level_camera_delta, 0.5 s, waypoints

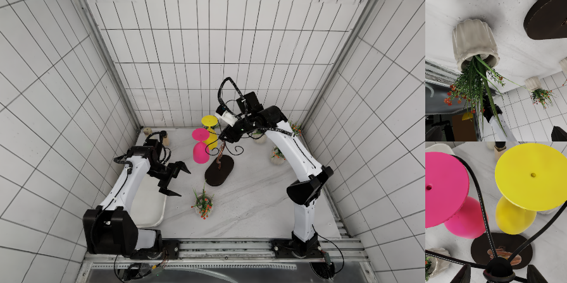R 54 547 508, -59 74 33, 52 3 85, 48. L -119 670 337, 66 75 -4, 36 -27 89, 93. Camera 878, 0 76 65, 100 -1 0

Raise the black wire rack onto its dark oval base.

R530458480509500512517 L500500500500500500501
